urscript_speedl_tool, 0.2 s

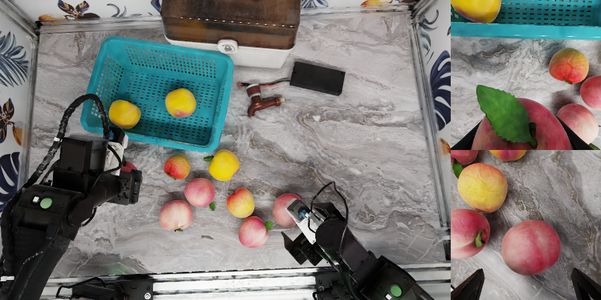R 161 700 -44, -37 84 40, 73 0 68, 93. L -242 647 55, 5 97 25, 99 -1 -16, 69. Camera 787, -2 98 18, 100 2 0

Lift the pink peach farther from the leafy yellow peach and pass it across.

speedl(in_tool([0.000, 0.011, 0.040, 0.01, 0.01, -0.01]), a=5) # right
rq_move(0) # right
speedl(in_tool([0.060, -0.011, -0.023, -0.01, 0.00, 0.07]), a=5) # left
rq_move(178) # left
